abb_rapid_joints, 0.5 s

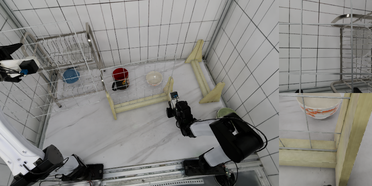R joints 25 88 19 41 9 5, 345 -175 66, 86 22 -47, 26 -97 2, 0. L joints 39 81 126 -69 54 102, 295 374 529, 93 -28 -24, -27 -6 -96, 52. Camera -100 0 864, 55 0 -83, -4 -100 -3
T_ROB_R: MoveAbsJ [25.2,88.3,19.4,40.5,9.2,4.8], vmax, fine, tool0;
T_ROB_R: g_MoveTo 0.0;
T_ROB_L: MoveAbsJ [39.3,81.3,126.2,-68.5,53.6,101.6], vmax, fine, tool0;
T_ROB_L: g_MoveTo 52.4;

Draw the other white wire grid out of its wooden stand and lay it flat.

T_ROB_R: MoveAbsJ [27.0,90.4,19.8,41.9,11.0,7.0], vmax, fine, tool0;
T_ROB_L: g_MoveTo 12.3;
